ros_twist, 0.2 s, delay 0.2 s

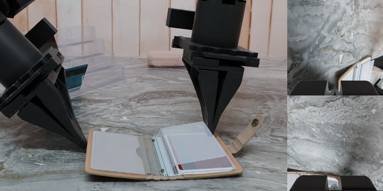R 231 -131 22, -2 13 -99, 10 -99 -13, 0. L 204 20 16, 7 -65 -75, 9 -75 66, 0. Camera -190 -52 187, 96 0 -29, 0 -100 0

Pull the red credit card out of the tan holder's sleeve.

right_twist: {linear: {x: 0.004, y: 0.016, z: 0.017}, angular: {x: 0.38, y: 0.02, z: 0.05}}
right_gripper: {position: 0.000}
left_twist: {linear: {x: 0.000, y: 0.000, z: 0.000}, angular: {x: 0.00, y: 0.00, z: 0.00}}
left_gripper: {position: 0.000}
